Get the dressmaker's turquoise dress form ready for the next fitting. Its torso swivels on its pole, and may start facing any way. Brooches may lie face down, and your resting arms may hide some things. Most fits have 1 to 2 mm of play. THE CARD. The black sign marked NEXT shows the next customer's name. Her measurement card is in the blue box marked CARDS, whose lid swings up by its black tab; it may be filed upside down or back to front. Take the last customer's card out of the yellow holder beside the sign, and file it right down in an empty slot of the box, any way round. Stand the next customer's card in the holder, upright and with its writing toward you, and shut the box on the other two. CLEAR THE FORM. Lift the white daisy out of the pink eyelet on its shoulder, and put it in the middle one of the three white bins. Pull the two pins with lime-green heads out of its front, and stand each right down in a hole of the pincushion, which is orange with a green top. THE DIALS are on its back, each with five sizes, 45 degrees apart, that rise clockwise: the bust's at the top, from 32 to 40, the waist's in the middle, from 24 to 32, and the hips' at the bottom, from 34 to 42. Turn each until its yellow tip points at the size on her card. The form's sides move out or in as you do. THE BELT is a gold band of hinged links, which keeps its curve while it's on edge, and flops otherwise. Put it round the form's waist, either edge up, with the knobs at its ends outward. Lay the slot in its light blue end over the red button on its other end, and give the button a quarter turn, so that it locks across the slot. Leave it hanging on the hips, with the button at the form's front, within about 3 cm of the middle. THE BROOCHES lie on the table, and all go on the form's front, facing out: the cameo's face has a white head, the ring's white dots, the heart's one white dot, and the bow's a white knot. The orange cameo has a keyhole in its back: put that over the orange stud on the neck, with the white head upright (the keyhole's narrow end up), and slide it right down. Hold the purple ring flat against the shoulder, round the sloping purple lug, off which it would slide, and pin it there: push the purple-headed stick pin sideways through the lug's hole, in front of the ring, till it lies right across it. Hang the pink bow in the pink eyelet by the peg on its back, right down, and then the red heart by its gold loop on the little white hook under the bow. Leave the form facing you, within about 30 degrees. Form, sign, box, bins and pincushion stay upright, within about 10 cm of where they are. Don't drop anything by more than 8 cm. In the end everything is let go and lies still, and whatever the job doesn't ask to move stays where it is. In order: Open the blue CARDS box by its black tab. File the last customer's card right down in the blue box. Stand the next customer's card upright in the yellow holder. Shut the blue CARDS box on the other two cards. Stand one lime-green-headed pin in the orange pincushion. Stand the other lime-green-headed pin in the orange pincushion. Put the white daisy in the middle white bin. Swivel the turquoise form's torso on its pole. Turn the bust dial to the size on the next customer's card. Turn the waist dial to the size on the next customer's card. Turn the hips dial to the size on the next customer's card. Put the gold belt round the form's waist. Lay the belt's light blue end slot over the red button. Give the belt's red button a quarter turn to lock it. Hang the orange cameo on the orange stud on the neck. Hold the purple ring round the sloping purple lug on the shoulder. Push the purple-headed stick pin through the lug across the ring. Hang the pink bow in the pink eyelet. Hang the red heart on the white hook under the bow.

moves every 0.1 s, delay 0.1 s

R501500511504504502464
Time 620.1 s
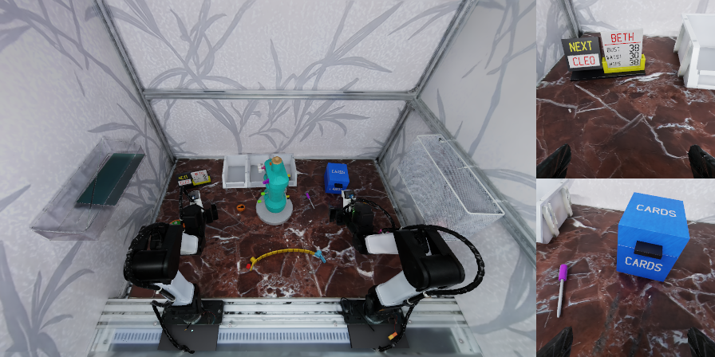C551 R581705382492544590599493512090 L429706381482540590598501519090

R502499521508508503464
R503496529511511504482
R503485533515511505500
R504475533518511505500
R504475524515508504500
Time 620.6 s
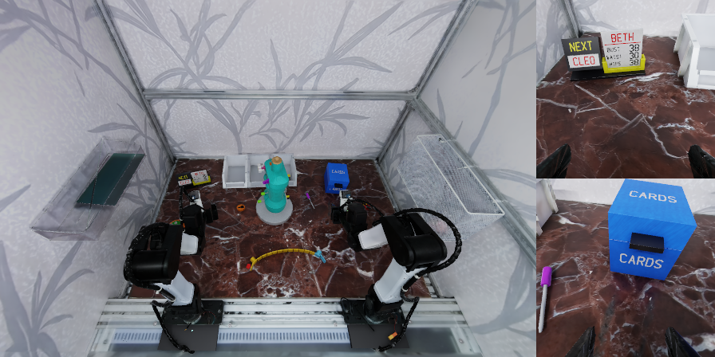C551 R582711388500540591600495503054 L429706381482540590598501519090

R503478520513507504500
R502481517511506504500
R501485518510506504500
R501487516510506503500
R501487515509506503500
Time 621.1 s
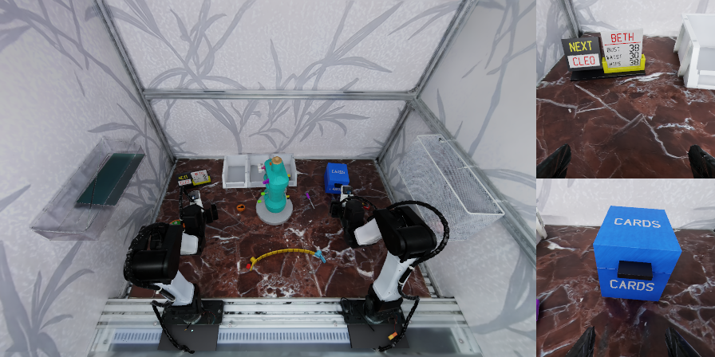C551 R583708393505533594600497496054 L429706381482540590598501519090

R501487515509505503500
R501486514509505503500
R501487511508504502500
R500489507506503502500
R499489506505502502500
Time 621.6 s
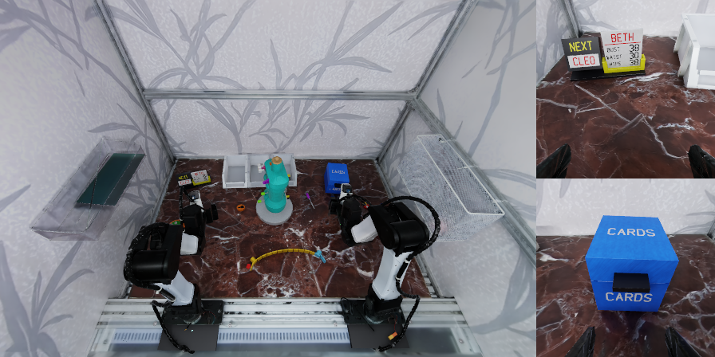C551 R583708396509529595600498491054 L429706381482540590598501519090

R499489505505501502500
R499490505505501502500
R499492504504500501500
R499495503
R499498501
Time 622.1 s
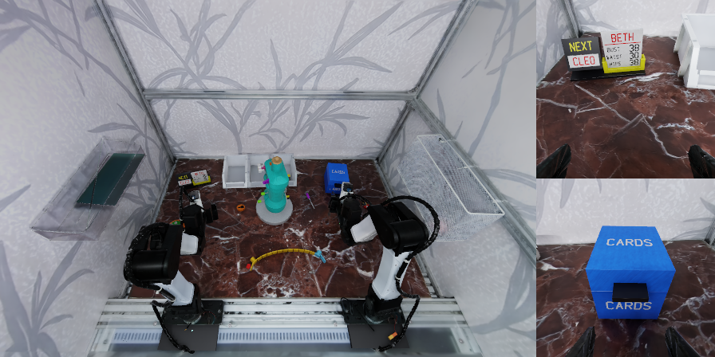C551 R583705398509525596600500490054 L429706381482540590598501519090

hold
hold
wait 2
R503502509
R506503516499501500500
R506503517
